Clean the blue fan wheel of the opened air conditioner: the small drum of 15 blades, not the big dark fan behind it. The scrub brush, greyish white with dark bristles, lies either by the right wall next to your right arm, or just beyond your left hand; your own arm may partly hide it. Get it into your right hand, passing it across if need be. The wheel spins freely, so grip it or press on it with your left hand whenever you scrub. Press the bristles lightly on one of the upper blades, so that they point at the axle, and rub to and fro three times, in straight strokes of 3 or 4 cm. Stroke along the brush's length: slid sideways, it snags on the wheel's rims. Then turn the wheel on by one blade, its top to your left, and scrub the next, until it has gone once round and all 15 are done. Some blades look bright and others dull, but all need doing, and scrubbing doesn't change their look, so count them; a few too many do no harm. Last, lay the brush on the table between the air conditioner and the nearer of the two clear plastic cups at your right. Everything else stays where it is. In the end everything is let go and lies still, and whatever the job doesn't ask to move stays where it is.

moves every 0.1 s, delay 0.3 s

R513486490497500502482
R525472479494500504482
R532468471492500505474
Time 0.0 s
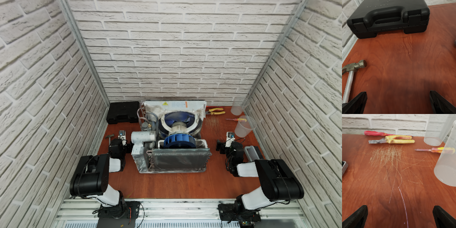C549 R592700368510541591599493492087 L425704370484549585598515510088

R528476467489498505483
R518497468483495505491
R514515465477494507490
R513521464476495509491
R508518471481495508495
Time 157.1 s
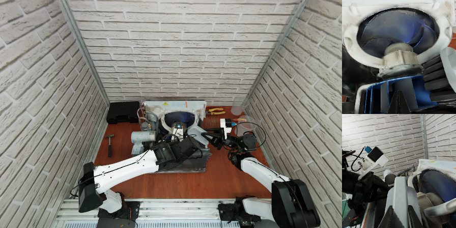C549 R539639344405485527524521595016 L511652343511555583599500486000

L482516495493493502500
R499503500 L481519494492492502500
R499504500 L481521493491492503500
R495511500 L488519494492495503500
R492517501500499499490 L494517494493498503500
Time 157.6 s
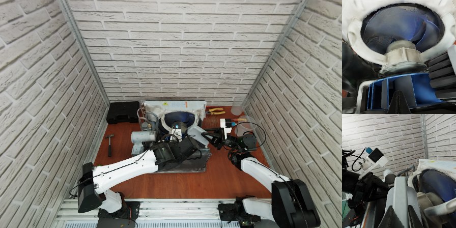C549 R539639344405485527524521595016 L507653343507557582600499493000

R493515501 L499514495494500502500
R496509503 L502512496495501501500
R492503505502499500490 L504511497496502501500
R486500508502498500490 L504511497496502501500
R481497509502496500490 L504511497496502501500
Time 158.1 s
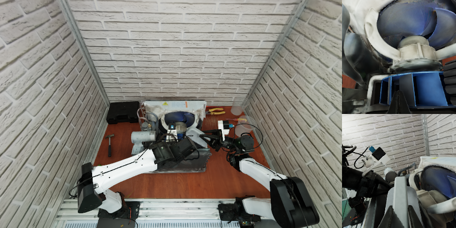C549 R537642343405485526523521595016 L503655342500559581600500499000

R478496510501495499490 L505510497496502501500
R477496510501495499490 L506508498497502500500
R477496510500496499490 L506508498498502500500
R490502507499498499490 L506508498498502500500
R504509504498501498490 L506507498
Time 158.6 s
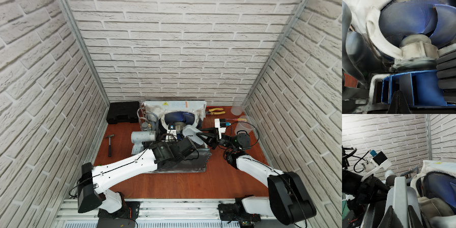C549 R532639344404483522519518596016 L502655342499560580600502500000

R514514502497503498490 L506507499
R519518499497503497490 L506507499
R521519496496503497490 L506507498
R520519493497502497490 L505508498
R507511496498499498490 L505508498
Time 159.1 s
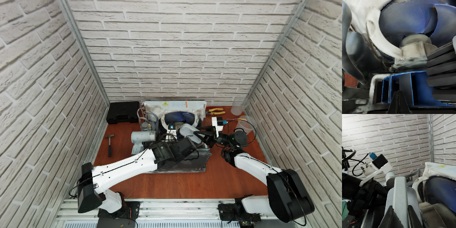C549 R532639345404483524521519596016 L502655342499560580600501500000

R494505499499496498490 L505508498498502500500
R484500503500494498490 L505508498498502501500
R478496506501493499490 L505508498498502501500
R476495507501493499490 L505508498
R477495508501494499490 L505508498
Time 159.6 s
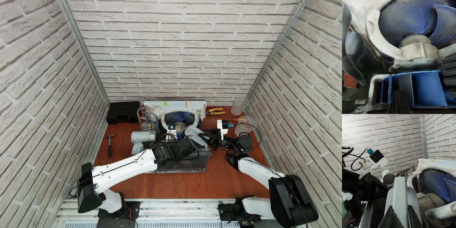C549 R535641344405484527524520595016 L502655342500560580600501500000

R490502505500497498490 L505508498
R503509503499500498490 L505508498
R513514501498502498490 L505507498
R519517498497503497490 L505507498
R521519495496503497490 L504508498
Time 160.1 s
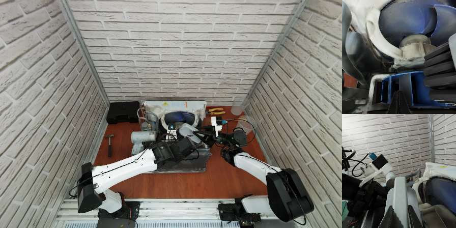C549 R529638345404483521518518597015 L502655342500560580600501500000

R520519493496502497490 L502509498497501501500
R506512496498498498490 L502509498497501501500
R494505500499495498490 L501509498497501502500
R484500503500494498490 L501510498497501502500
R479497506501493498490 L501509498497501502500
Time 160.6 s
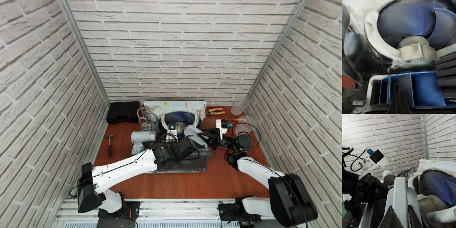C549 R536642344405484528525520595016 L503654342501559581600499499000

R476495506501493499490 L501510498497502502500
R477495508501494499490 L501509498497501502500
R490502506499497498490 L501509498497501502500
R503509503498500498490 L501510498497501502500
R513514501497502498490 L501509498497501502500
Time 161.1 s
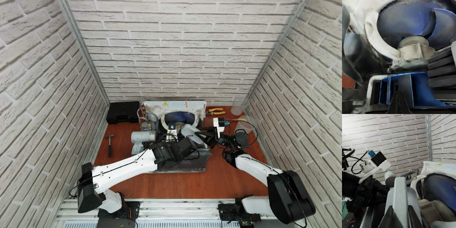C549 R530639345404483522519518597016 L503655342501559581600500499000

R519517498497503498490 L501509498497502502500
R521519495496503497490 L501510497496502503500
R521518493497502497490 L500510497496501503500
R518505493497500497490 L499511497496501504500
R514495495498498498490 L498511497496501504500
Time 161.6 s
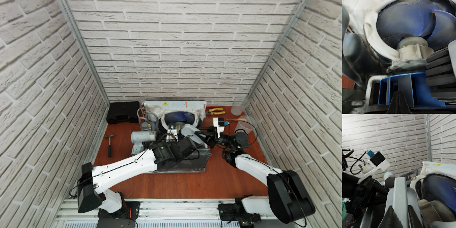C549 R533640345405483526523519596016 L504654342502559581600498499000

R510489496499497498490 L498511497496501504500
R505492497500497499490 L497510497497501504500
R502495499500497499490 L497509498498500504500
R501495500 L495505501500498504500
R501495500 L493501503503497504500
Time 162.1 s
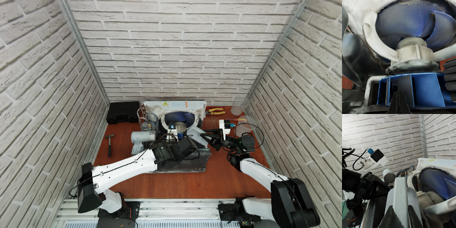C549 R539641343405485528525522594016 L504654343502559581600498499000

R501495501 L492499505504496504500
R501495501 L491496506506495504500
R501495501 L490494507507494504500
R501495501 L490492508508494503500
R501497502 L489490508509493503500
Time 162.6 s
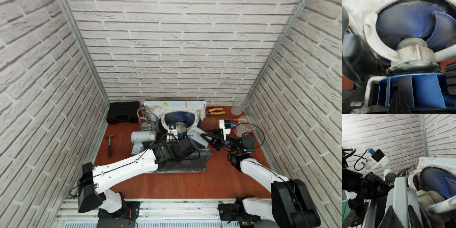C549 R539641343405485527524523594016 L504654343501558582600499500000

L489489508508494503500
R500502501 L489489507508494503500
R500502501 L488489506507494502500
L488490506507495502500
L488490506506495502500
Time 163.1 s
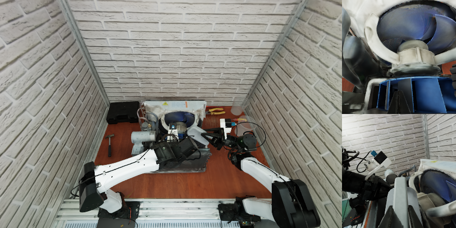C549 R539639343404485526522521595016 L504654344499555583600500502000

L488490505506495502500
L488490505506495502500
L489490505506495502500
L489490505505496502500
L491489504505496501500
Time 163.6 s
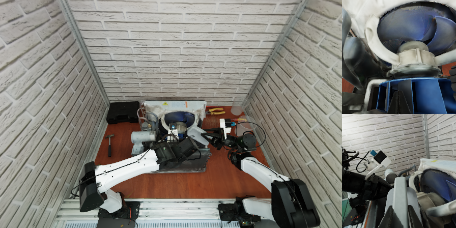C549 R539639343404486526522521595016 L504654344498555584600500502000

L493490503504497501500
L495492502503498501500
L496494501
L498495500
L498496500
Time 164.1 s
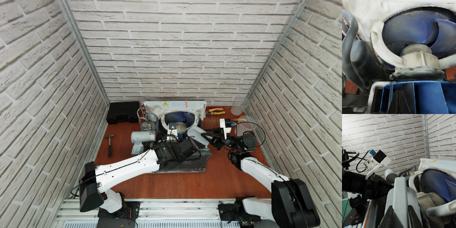C549 R539639343404486526522521595016 L502653345495551586600502505000

L499496499
L500496499
L500496500
L500496500
L501496500
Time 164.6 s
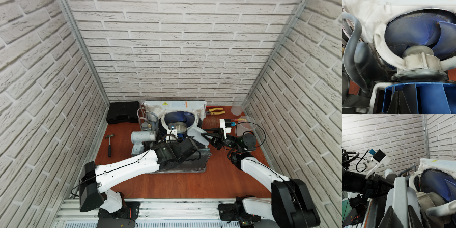C549 R539639343404486526522521595016 L501653345494551586600503505000

L501497500
hold
hold
hold
hold
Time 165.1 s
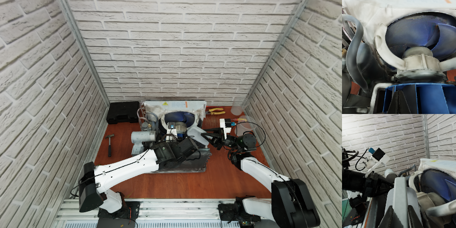C549 R539639343404486526522521595016 L501652345494550586600502506000

L514494502503506500500
L528487503505512500500
L528487503505512499500
L530493499501515499500
L533501493496518499500
L528511488491517499500
L522518485487515500500
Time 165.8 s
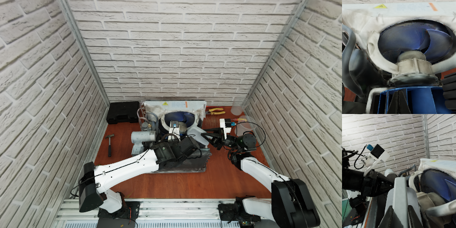C549 R539639343404486526522521595016 L506649346500547588600503499000

L515515488490511499500
L511510491493508500500
L502508494496502500500
R500500500500501500490 L495509495496498500500
L488513494494495501500
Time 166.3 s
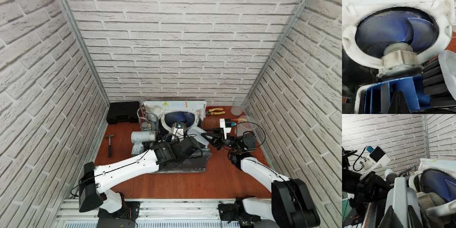C549 R539639343404486526522521595016 L511652344511555583599501486000

L482516494493492501500
R499501499 L481519492492491502500
R498502499 L481521491491492502500
R495510498 L487519492492495503500
R491517498 L493517493493498502500
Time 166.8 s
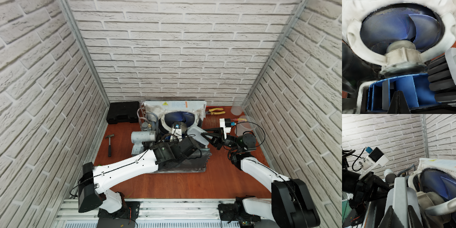C549 R539640344405486527523522595016 L507653343507557582600499493000

R492515499 L498515493494500502500
R493508498 L501513494495501501500
R489502500502498499490 L503512495496502501500
R483499502502496499490 L503512495496502501500
R478496503502495500490 L503512495496502501500
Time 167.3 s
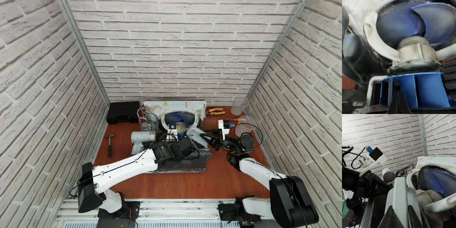C549 R538643344405485529525522594016 L503655343500559581600500499000

R475494505501494500490 L503511495496502501500
R474494504501494500490 L503510496496502501500
R474493504501494499490 L503510497497502501500
R487500500500496499490 L504509497497502501500
R501507498499499498490 L504509497497502501500
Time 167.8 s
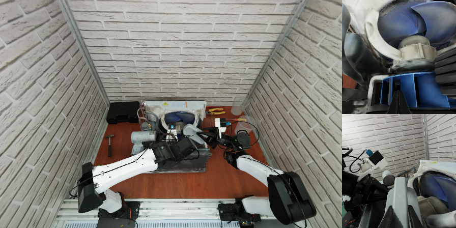C549 R532640346405483525522519596016 L502655342500559580600501500000

R511512495498501498490 L505508497497502500500
R516515492497501498490 L505508497497502500500
R518517489497501498490 L505508497497502500500
R518516487497500498490 L505508497497502500500
R504510489499497498490 L504508497497502501500
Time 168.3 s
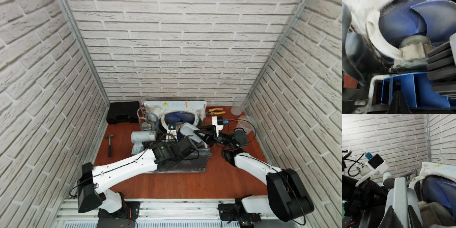C549 R532640347405483526523519595015 L502655342499559581600501500000

R490503493500494498490 L504508497497502501500
R480498497501492498490 L504508497497502501500
R475494499502491498490 L504508497497502501500
R473493501501491499490 L504508497497502501500
R474494501501492499490 L504508497497502501500
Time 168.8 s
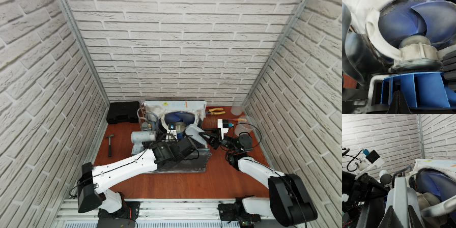C549 R536641346406483530526520594016 L502655342500559581600501500000

R487500499500495499490 L504508497497502501500
R500506496499498498490 L505508497497502500500
R510511494498500498490 L505508497497502500500
R515515491497501498490 L505508497497502500500
R518516488497501498490 L504508497497502500500
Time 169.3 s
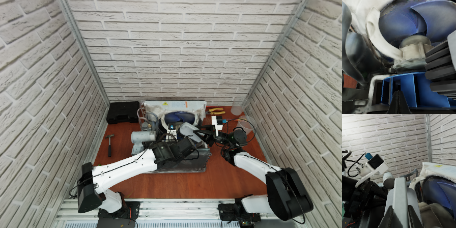C549 R530639347404483524520518596016 L502655342499559581600501500000

R517516486497500497490 L504508497497502501500
R504510490499497498490 L504508497497502501500
R490503493500494498490 L504508497497502501500
R481498497501492498490 L504508497497502501500
R475495499502491499490 L504508497497502501500
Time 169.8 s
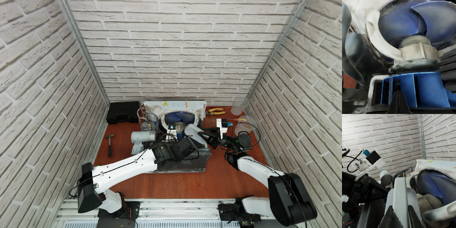C549 R537642346406484531527521594016 L502655342500559581600501500000

R473493501502491499490 L504508497497502501500
R473493502501492499490 L504508497497502501500
R487500499500495499490 L504508497497502501500
R500506496499498498490 L504508497497502501500
R511512494498501498490 L505508497497502501500
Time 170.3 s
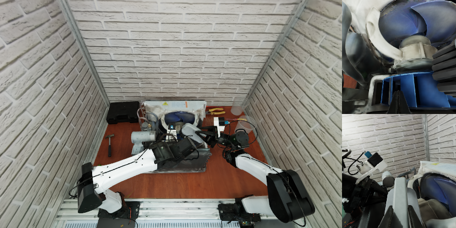C549 R531639347404483524521518596016 L502655342500559581600501500000

R516515491497501498490 L505508497497502500500
R518517489497501498490 L504508497497502501500
R517516487497500498490 L504508497497502501500
R514503487498498498490 L504508497497502501500
R512493488498497498490 L504508497497502501500
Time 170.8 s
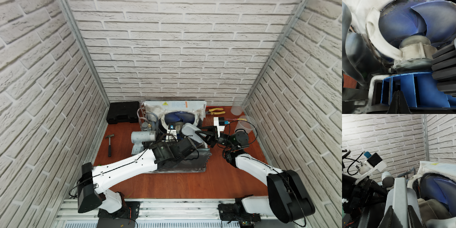C549 R534641347406483528525520595016 L502655342500559581600501500000

R507488490499496498490 L504508497497502501500
R502490491500495498490 L503507498
R498494493500495499490 L502506499498500501500
R497495495501496499490 L501502501501499501500
R498494495502496499490 L499498503503497501500
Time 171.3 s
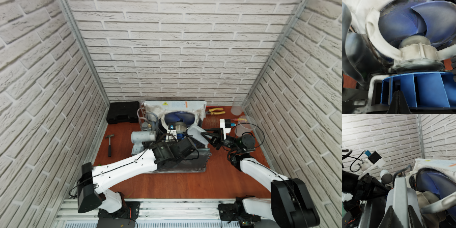C549 R540641345406485531527522594016 L502655342500559581600501500000

R498494495502496499490 L498496505505497501500
R498494495502496499490 L497494507507496502500
R498493496503497499490 L496491508508495502500
R498494496502497500490 L496488510509494501500
R499495497 L496486511510494501500
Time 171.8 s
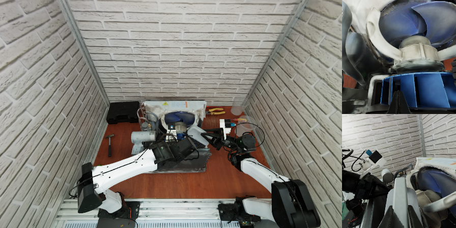C549 R539641344406486530526523594016 L502655342499559581600500501000

R499497498 L495485511511494501500
R500497499 L495486511510494500500
R500497499 L495486511509494500500
L495486510509494500500
L495486510508495501500
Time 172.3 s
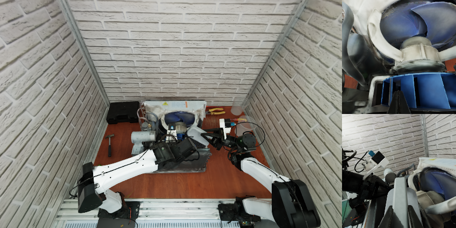C549 R539640343405486527523522595016 L502655343498557582600501501000

L495486510508495501500
L495486510508495500500
L495486509508495500500
L495487508507495500500
L494487507506496500500
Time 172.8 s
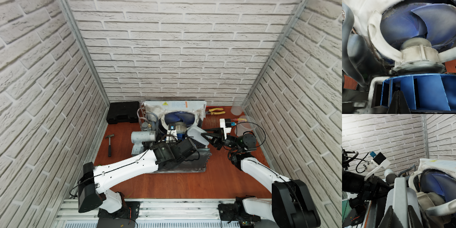C549 R539639343405486526523521595016 L502655343498556583600501502000

L494488505505497500500
L496488503504498500500
L496490502503498499500
L497492501
L497496500
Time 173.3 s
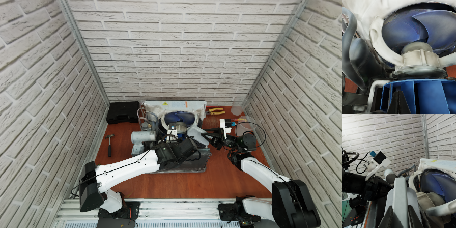C549 R539639343405486526523521595016 L502654345495552585600502505000

L498498499
L498499499
L498499499
L498499499
hold
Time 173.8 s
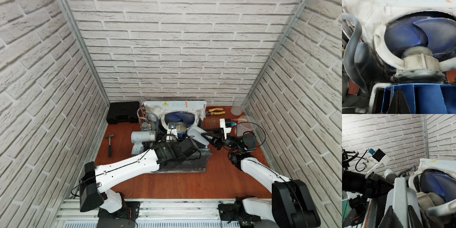C549 R539639343405486526523521595016 L502652345494551586600501506000

hold
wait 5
L515494502503506500500
L528487503506512500500
L527487503506512500500
L530494499501515500500
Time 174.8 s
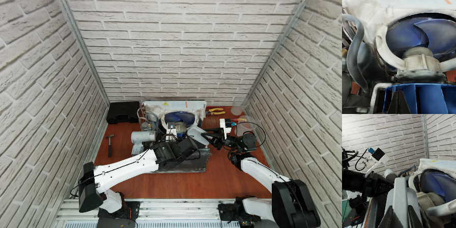C549 R539639343405486526523521595016 L501651345494550586600501506000

L532502493496517500500
L527512488491517501500
L522519485488516501500
L516515488490511500500
L512511491493508500500
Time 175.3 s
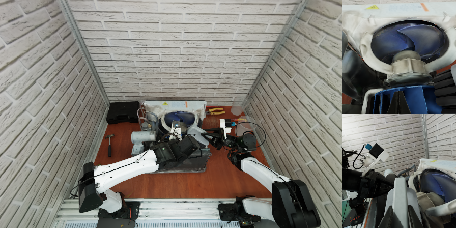C549 R539639343405486527523521595016 L508649346504549587600502494000

L503509494495503501500
R499500500 L496509495496499500500
L490513494494495501500
R500500501500501500490 L484516493493493501500
R499502501 L483519492492493502500
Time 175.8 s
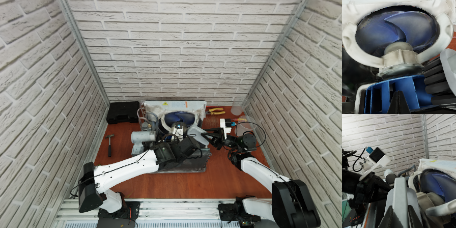C549 R539639343405485527523521595016 L510652344510555583599501487000

R498503500 L483521491491493502500
R495510500 L489519492492496503500
R491518499 L494517492493499503500
R492516498 L499514493494501502500
R494511499 L502512494495502501500
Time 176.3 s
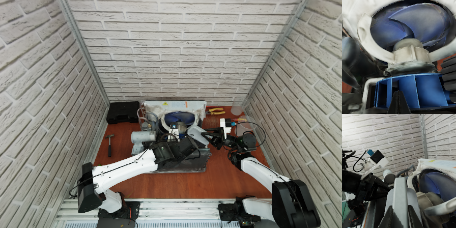C549 R539640344405485528525522594016 L504654343502558581600499498000

R490503502502498499490 L504511495496502501500
R484500504502496500490 L504511495496502501500
R478497506502495500490 L504511495496502501500
R475495507502494500490 L505510495496502501500
R475495506501494499490 L505509496497502501500
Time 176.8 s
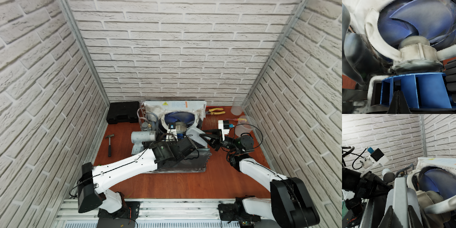C549 R537642344405484528525520595016 L502655343500559580600501500000

R476495506501494499490 L505509497497502501500
R489501504500497499490 L505508497497502501500
R502508501498500499490 L505508497497502500500
R512512498498502498490 L505508497497502500500
R517516495497502498490 L505508497498502500500
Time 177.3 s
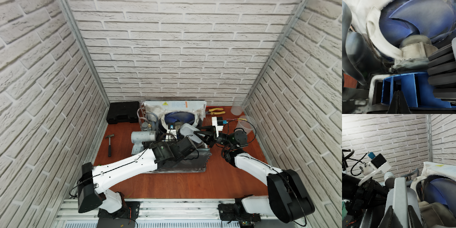C549 R529638346404483522519518597016 L502655342499560580600501500000

R520517493496502498490 L505508497498502500500
R518517490497501498490 L505508497498502501500
R504510492498498498490 L504508497497502501500
R491503495500495499490 L504508497497502501500
R482498499501493499490 L504508497497502501500
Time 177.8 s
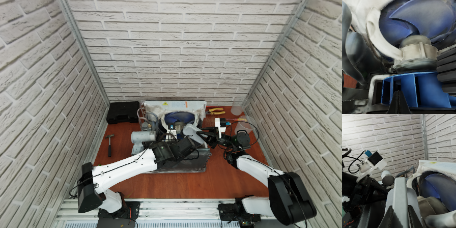C549 R535641346405484528525520595016 L502655342499560580600501500000

R476495501501492499490 L504508497497502501500
R474494503501492499490 L504508497497502501500
R475494505501493499490 L504508497497502501500
R489501503500497499490 L504508497497502501500
R502507500499500499490 L504508497497502501500
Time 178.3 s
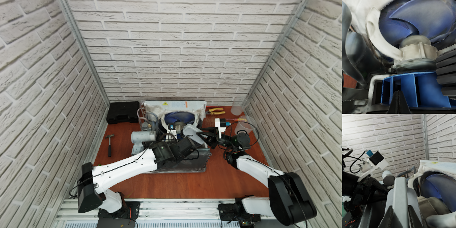C549 R532639345405483525522519596016 L502655342499559580600501500000

R512512497498502498490 L504508497497502501500
R517515495497502498490 L504508497497502501500
R519517492497502498490 L504508498497502501500
R518517490497501498490 L504508497497502501500
R505510492499498498490 L504508497497502501500
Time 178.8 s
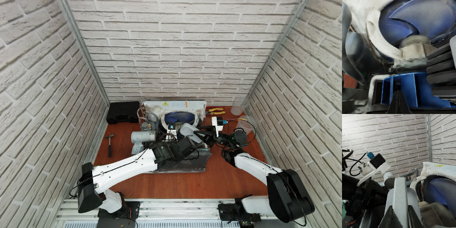C549 R531639346405483524521518596016 L502655342499559580600501500000

R491504496500495499490 L504508497497502501500
R481498499501493499490 L504508497497502501500
R476495502501492499490 L504508497497502501500
R474494503501492499490 L504508497497502501500
R475494505501493499490 L504508498497502501500
